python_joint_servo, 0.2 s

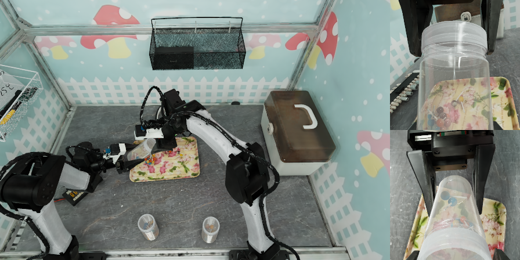R joints 36 120 113 -56 -34 -67, 352 60 196, -1 67 -74, 94 25 22, 55. L joints -6 107 33 69 66 21, 349 119 139, 33 -94 -5, -92 -30 -26, 53. Camera -123 -80 864, 63 -2 -78, -2 -100 1
right.servo_j([0.631, 2.086, 1.971, -0.986, -0.588, -1.162])
right.gripper.move(0.055)
left.servo_j([-0.099, 1.875, 0.567, 1.205, 1.147, 0.362])
left.gripper.move(0.053)

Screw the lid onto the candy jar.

right.servo_j([0.646, 2.099, 1.962, -0.954, -0.575, -1.153])
right.gripper.move(0.044)
left.servo_j([-0.098, 1.875, 0.567, 1.204, 1.149, 0.362])
left.gripper.move(0.013)
